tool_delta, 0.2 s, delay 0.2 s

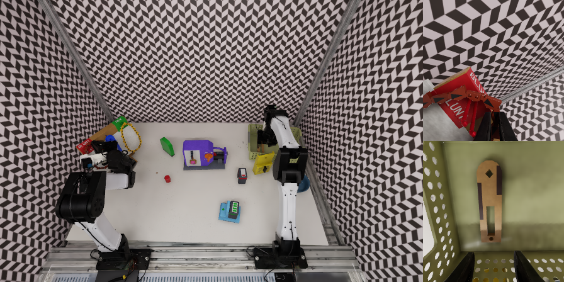R 279 799 623, 2 99 14, 99 0 -12, 46. L -503 634 501, -87 -17 46, 34 -89 31, 8. Camera 878, 0 78 63, 100 0 0

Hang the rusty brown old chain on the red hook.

R500500500500500500499 L493482493503498507492
